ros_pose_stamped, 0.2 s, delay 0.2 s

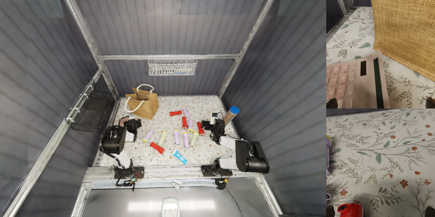R 355 -321 87, 88 0 -47, -5 -99 -10, 91. L 401 336 59, 87 27 -41, 25 -96 -10, 91. Camera -133 62 875, 63 0 -77, -2 -100 -1
right_pose: {position: {x: 0.3554, y: -0.3209, z: 0.0871}, orientation: {x: -0.857, y: 0.048, z: -0.512, w: 0.030}}
right_gripper: {position: 0.0910}
left_pose: {position: {x: 0.4010, y: 0.3362, z: 0.0588}, orientation: {x: -0.837, y: -0.079, z: -0.530, w: 0.110}}
left_gripper: {position: 0.0910}

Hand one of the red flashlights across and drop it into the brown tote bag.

right_pose: {position: {x: 0.3208, y: -0.3035, z: 0.0734}, orientation: {x: -0.945, y: 0.059, z: -0.322, w: 0.020}}
right_gripper: {position: 0.0715}
